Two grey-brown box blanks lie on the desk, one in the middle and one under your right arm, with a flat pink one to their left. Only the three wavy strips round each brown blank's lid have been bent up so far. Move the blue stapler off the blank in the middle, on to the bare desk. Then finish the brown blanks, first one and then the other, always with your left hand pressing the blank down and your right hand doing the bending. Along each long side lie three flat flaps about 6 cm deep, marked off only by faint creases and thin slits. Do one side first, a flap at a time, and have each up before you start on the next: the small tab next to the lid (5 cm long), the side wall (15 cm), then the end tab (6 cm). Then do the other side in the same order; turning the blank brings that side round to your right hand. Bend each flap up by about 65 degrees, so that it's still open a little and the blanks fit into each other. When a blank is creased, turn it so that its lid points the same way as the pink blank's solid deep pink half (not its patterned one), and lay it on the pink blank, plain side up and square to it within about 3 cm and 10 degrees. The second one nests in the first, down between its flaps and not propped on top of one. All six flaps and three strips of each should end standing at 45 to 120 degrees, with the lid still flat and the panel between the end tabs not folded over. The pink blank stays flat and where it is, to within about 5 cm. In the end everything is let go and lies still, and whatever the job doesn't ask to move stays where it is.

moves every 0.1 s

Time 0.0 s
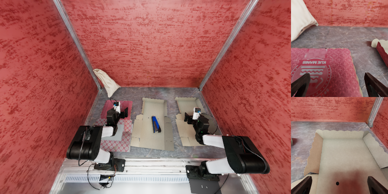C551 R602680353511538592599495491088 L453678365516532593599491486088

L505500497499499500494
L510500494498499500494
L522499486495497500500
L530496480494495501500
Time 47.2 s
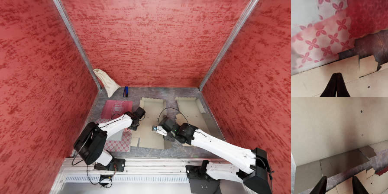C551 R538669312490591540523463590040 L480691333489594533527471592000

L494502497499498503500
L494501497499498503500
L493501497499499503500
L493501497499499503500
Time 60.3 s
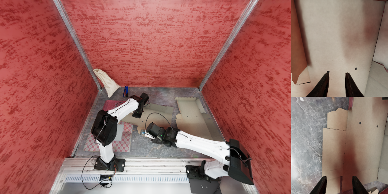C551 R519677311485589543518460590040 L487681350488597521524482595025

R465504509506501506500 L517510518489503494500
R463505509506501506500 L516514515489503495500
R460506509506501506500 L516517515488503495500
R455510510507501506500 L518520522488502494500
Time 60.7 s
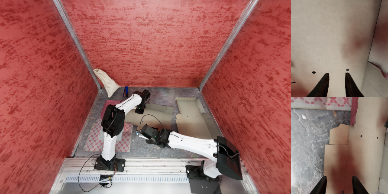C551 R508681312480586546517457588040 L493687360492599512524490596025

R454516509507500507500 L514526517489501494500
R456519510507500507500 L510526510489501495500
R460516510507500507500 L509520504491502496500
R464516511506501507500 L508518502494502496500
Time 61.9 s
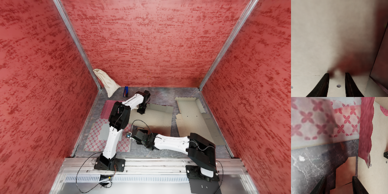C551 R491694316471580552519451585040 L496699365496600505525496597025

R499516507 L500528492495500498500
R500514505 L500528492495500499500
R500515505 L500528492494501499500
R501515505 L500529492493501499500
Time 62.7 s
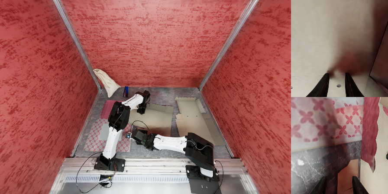C551 R490696316471580553519451585040 L496699365497600506525495597025

R502511504 L500529492493501499500
R502511504 L500529492493500499500
R502510504 L500529492493500499500
R503510503 L500529492493500500500
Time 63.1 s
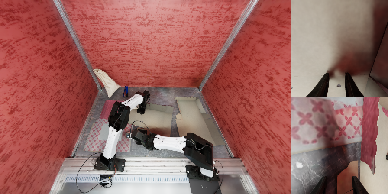C551 R489697317470579553520450585040 L496699365497600507525494597025

R504510502 L500529492493500500500
R504510501 L500528492493500500500
R505510501 L500528492493501500500
R505509500 L500529492493501500500
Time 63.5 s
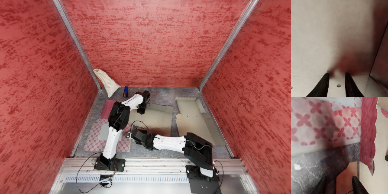C551 R489697317470578554520450584040 L496699365497600507525494597025

R505510500 L500529492493500500500
R506508501 L500529492493500500500
R506507502 L500529492493500500500
R508505505 L500529492493501500500
R510503508 L500528492493501500500
R512503513 L500528492493500500500
R513502516 L500529492493500500500
R513499517 L500529492493501500500
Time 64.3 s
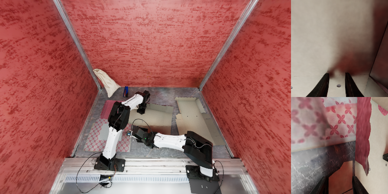C551 R491697321470578554521450584040 L496699365497600507525494597025

R511497515 L500528492493501500500
R509491513 L500529492493500500500
R510486516 L500529492493500500500
R511479521 L500529492493500500500
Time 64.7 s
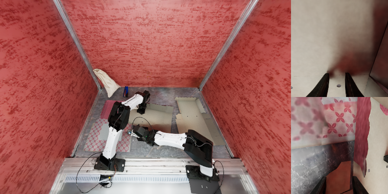C551 R491697322469580551518452586040 L496699365497600507525494597025

R512471525501502498500 L500529492493501500500
R514465530503504498500 L500529492493501500500
R515461535505505499500 L500529492493500500500
R515456536507506499500 L500529492493500500500
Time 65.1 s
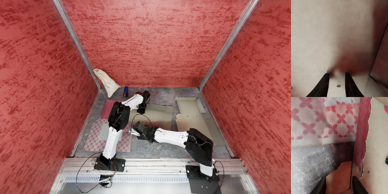C551 R491695323469584544513458590040 L496699365497600507525494597025

R516452536509507500500 L500528492493500500500
R518447528510509499500 L500529492493501500500
R520443519511510498500 L500529492493501500500
R528447504510510496500 L500527492493500500500
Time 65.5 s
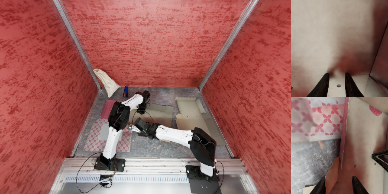C551 R494687327473583549516454587040 L496699365497600507525494597025

R530454484506508494500 L500525492493500500500
R522461478503506497500 L500525492493500500500
R524472470501505497500 L501517493493501500500
R528482467499505496500 L502509493493501499500
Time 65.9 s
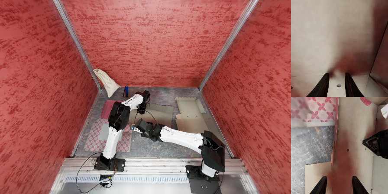C551 R501680324480583553518450585040 L496699365497600506525495597025

R531487467499505495500 L504504495494501499500
R531488469499506496500 L511495492495503499500
R531491469500506497500 L520486490495504499500
R529493472500506498500 L522481489496505498500
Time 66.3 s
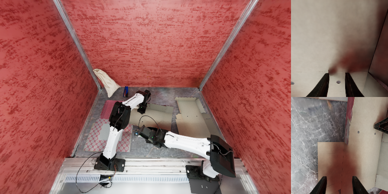C551 R512684314491586551516451586040 L498696365496600505527496596025

R527499475500506497500 L532485484496507498500
R523504479501506498500 L536493478495508499500
R520505482501506498500 L535497478494508499500
R517509486501505499500 L534507479494507500500
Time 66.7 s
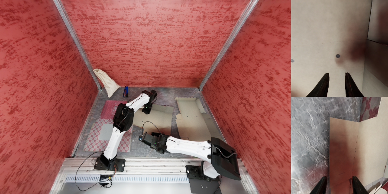C551 R521690307501587549516451586040 L509693361497600506536496593025

R511510492501505500500 L530513480495505500500
R505505495502504502500 L520512485495503499500
R500504499502503503500 L513515489496501499500
R497505501502502503500 L508518494497500498500
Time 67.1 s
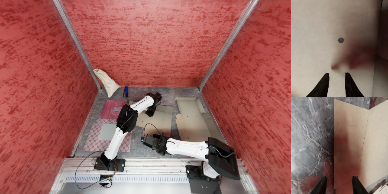C551 R524695306504587549518451585040 L515696357496600504541498591025

R497503501502501503500 L505517496497499498500
R498501501502501502500 L503520495497499498500
R498499502502501503500 L503519495497499498500
R497500502502501503500 L503518495497499498500
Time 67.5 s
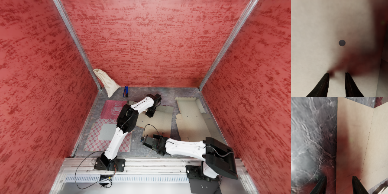C551 R524697306504587550518450585040 L515699356496600504540498591025

R497501502502500503500 L502520494497499498500
R497502502501500503500 L501523493496499499500
R497504502501500503500 L500526492496499499500
R498505503501501503500 L500528492495499500500
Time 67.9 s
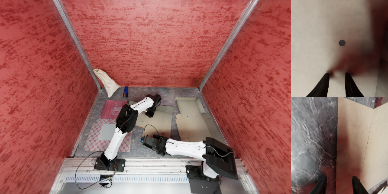C551 R524697306504587550517450585040 L515699356497600506540496591025

R498505503501501503500 L499529491495499500500
R498505503501501503500 L499530491494499500500
R498505503501501503500 L499531491494499500500
R498506503 L499531491494499501500
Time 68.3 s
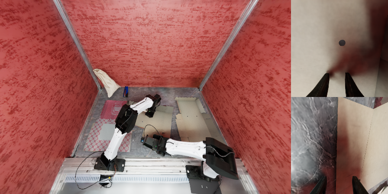C551 R524697306504586550517450585040 L515699356498600507540494591025

R498506503 L500531491493500501500
R498506503 L500531491493500501500
R498506503 L499531491493499501500
R498505503 L500531491493500501500
R498506503 L500531491493500501500
R498505503 L500531490493500501500
R498505503 L500531491493500501500
R498504504 L499531491493500501500
R499503504 L499531491493499501500
R501502507 L500531491493500501500
R502500511 L500531490493500501500
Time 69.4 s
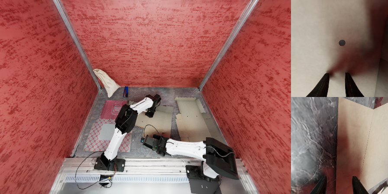C551 R524697306503586550517450585040 L515699356498600507540494591025

R504499515 L500531490493500501500
R500500500500500500500 L500500500500500500500
R500500500
R500499496 L500500500
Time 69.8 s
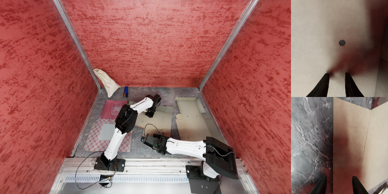C551 R524697308503586550518450585040 L515699356498600507540494591025

R501499498
R500499498500501501500 L501515498497500500500
R498499498501502502500 L502530495494499500500
R498499498501502503500 L502533495494499499500
R498499498501502503500 L502532494493499500500
R498499498501502502500 L502532493493499500500
R500498501 L502532493493499500500
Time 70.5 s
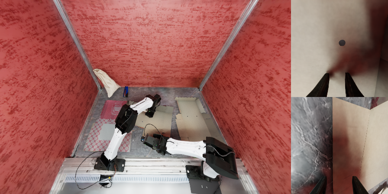C551 R524697308503586551518450584040 L515699356498600507540494591025

R501496504 L501532493493499500500
R503496509 L502532494493499500500
R505495513 L502532494493499500500
R507493517 L502532494493499500500
R507491516 L502532493493499500500
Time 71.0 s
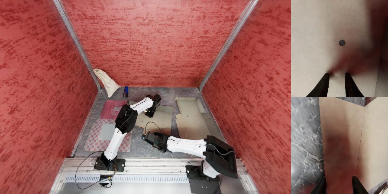C551 R525697311502587550520450585040 L515699356498600507540494591025

R505485513 L502532493493499500500
R506479517 L501532493493499500500
R507472521503501501500 L501532493493499500500
R509464525504502500500 L502532493493499500500
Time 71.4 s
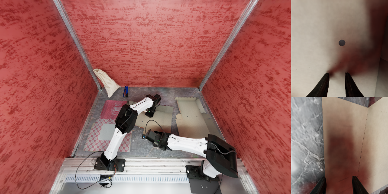C551 R526697311501589545518456588040 L515698357498600507540494591025

R509458531507502500500 L501532493493499500500
R508453535509503501500 L500532492493499500500
R505452536510503503500 L500532491493500501500
R504451537512503503500 L499532490492500501500
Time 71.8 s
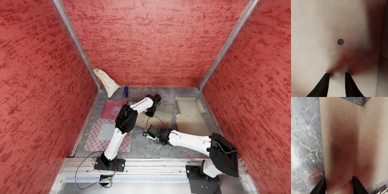C551 R528694313502592540516460590040 L515698357499600508540493591025

R502450532513504503500 L499532490492500501500
R501449528514504503500 L499532490492500501500
R504447517514504503500 L499532490492500501500
R505447500510503503500 L499532490492500501500
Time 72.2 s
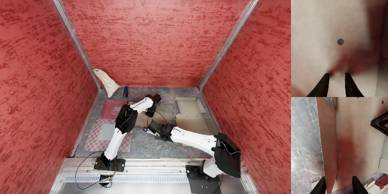C551 R529684320504588547519453587040 L515698357499600508540493591025

R513453481506501502532 L499532490492500501500
R519459470504501502532 L499532490492500501500
R517470474503501501517 L499532490492500501500
R524490473501502500513 L499532490492500501500
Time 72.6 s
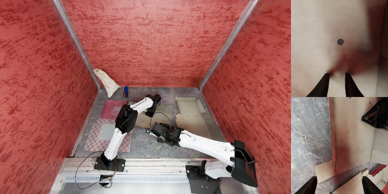C551 R533675314503586550519450585074 L515698357499600508540493591025

R528505473500503499512 L499532490492500501500
R525507476500503499506 L499532490492500501500
R516509483502502502500 L499532490492500501500
R509511490503502504500 L499532490492500501500
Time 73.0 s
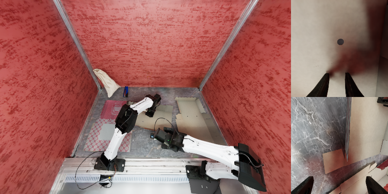C551 R542683307509587548517451586083 L515698357499600508540493591025

R508513492503502504500 L499532490492500501500
R502510496503501505500 L499532490492500501500
R495505501504501506500 L499532490492500501500
R493504503504501506500 L499532490492500501500
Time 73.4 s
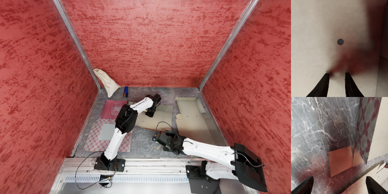C551 R545690305510587548518451586083 L515698357499600508540493591025

R494501503503501505500 L499532490492500501500
R496501503503501504500 L499532490492500501500
R497500503502501504500 L499532490492500501500
R497501503502501504500 L499532490492500501500
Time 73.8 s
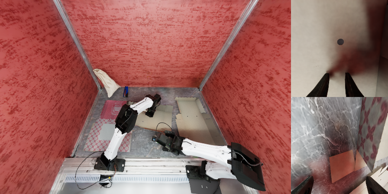C551 R545692306508587549519451585083 L515698357499600508540493591025

R497499502502500503500 L499532490492500501500
R498500502502500503500 L499532490492500501500
R498500503 L499532490492500501500
R499499502 L499532490492500501500
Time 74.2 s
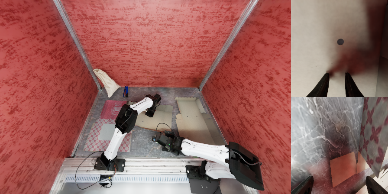C551 R545694306508587549519450585083 L515698357499600508540493591025

R499498502 L499532490492500501500
R499499503 L499532490492500501500
R499499502 L499532490492500501500
R499499502 L499532490492500501500
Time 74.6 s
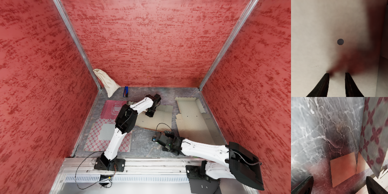C551 R544694306507587549518450585083 L515698357499600508540493591025

R499499502 L499532490492500501500
R499499502 L499532490492500501500
R499499502 L499532490492500501500
R499499502 L499532490492500501500
R499499503 L499532490492500501500
R499499502 L499532490492500501500
R499498503 L499534489492500501500
R499497503 L498536489492500501500
R500496504 L498539488492500501500
R502495506501500502500 L497542487492500501500
R504495511501499502500 L497544487492500501500
R507496515501498502500 L497546487491500502500
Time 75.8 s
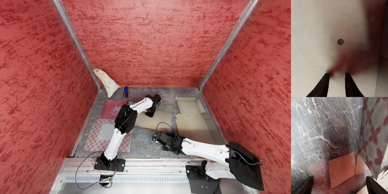C551 R545694308506587548519451585083 L515698357500600509540491591025

R508496518502498501500 L497545487491500502500
R508497518502497501500 L497545487491500502500
R508496517502497500500 L497545487491500502500
R500500500500500500500 L500500500500500500500
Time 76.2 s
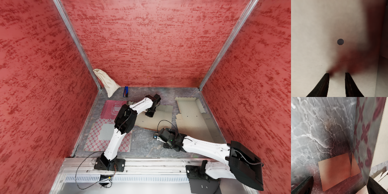C551 R546694311505588548518452586083 L515698357501600510540491591025

R500500500
R498500494 L500501500
R498499494
R499499494
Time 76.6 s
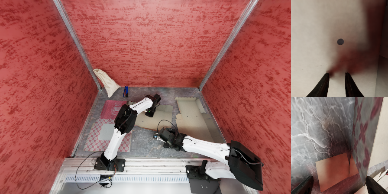C551 R547694312506587549517451585083 L515698357501600510540491591025

R499500494
R498499494 L500515497497500500500
R497498494500501502500 L499530492494500501500
R496497494501500503500 L498544488491500502500
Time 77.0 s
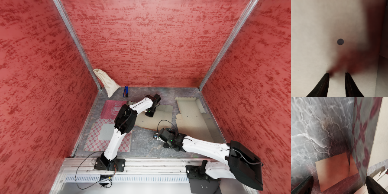C551 R547694312506587549518450585083 L515698357501600510540491591025

R496497494 L496547486490500503500
R496497494 L496546487490500503500
R496497494499500503500 L496546487490500503500
R499498499499500503500 L496546487490500503500
R502499505499500503500 L496546487490500503500
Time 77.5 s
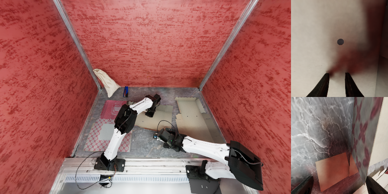C551 R547694312507586550517450585083 L515698357501600510540491591025

R504498509499499503500 L496546487490500503500
R505497513500499503500 L497546487490500503500
R506493517 L496546487490500503500
R506489517 L496546487490500503500
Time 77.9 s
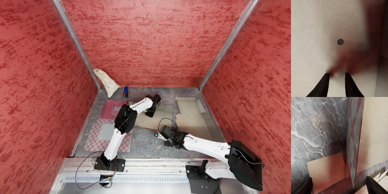C551 R548694314505588548519452586083 L515698357501600510540491591025

R504483515 L496546487490500503500
R505476517503500501500 L496546487490500503500
R506468522504501500500 L496546487490500503500
R506462526506502500500 L496546487490500503500
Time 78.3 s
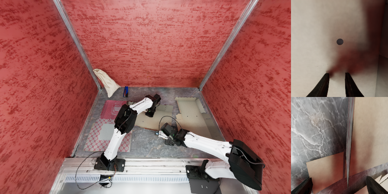C551 R549693315503591542517458589083 L516698358501600510540491591025

R506459530508502500500 L496546486490500503500
R505458534510502501500 L495546486490500503500
R505458534511502501500 L495546486490500503500
R504457534512503501500 L495546486490500503500
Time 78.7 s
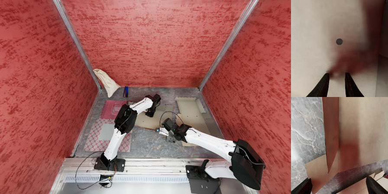C551 R550689318503592539516461591084 L516698358501600510540491591025

R502456527513503501500 L495546486490500504500
R498457514511502501500 L495546486490500503500
R493459493507501501500 L495546486490500503500
R490458481504501502500 L495546486490500503500
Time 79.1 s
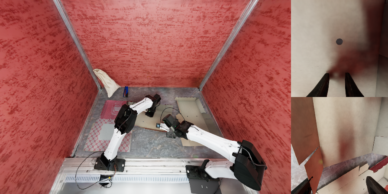C551 R551680324507588547518453586084 L516698358501600510540491591025

R489458477503503504460 L496538488490500504500
R491460477502506506460 L496530489490500504500
R497467483501509508475 L496516491490500503500
R501472488500511510495 L496501493491500503500
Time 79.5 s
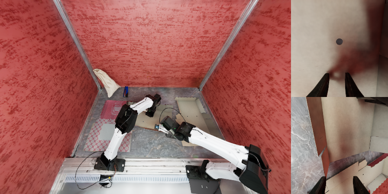C551 R548674319506588547522453585041 L516698358500600508540493591025

R502476493500510509500 L496495495492500502500
R502478496499509511500 L491482492495499502509
R501479499499509513500 L487469489497498501509
R501480501499509514500 L485462488499497501505
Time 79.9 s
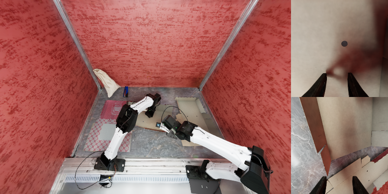C551 R549673318506589545530456584040 L514698357496600504540498592033

R500480501499508515500 L479455484503496500512
R499480501499508515500 L472454479506494500512
R498480502500508515500 L468459476507494500506
R497480502500508515500 L468467479510493500500
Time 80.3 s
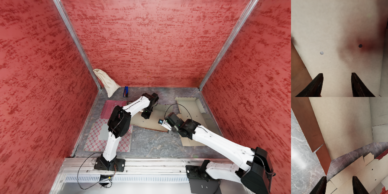C551 R552672319503591541541461582040 L506687349493600507537496593045

R497481503500508516500 L469475481511492499500
R496480503501508516500 L468480481511492500500
R495480502502506514500 L479484490509494498500
R494481502501505514500 L479487491510494498500
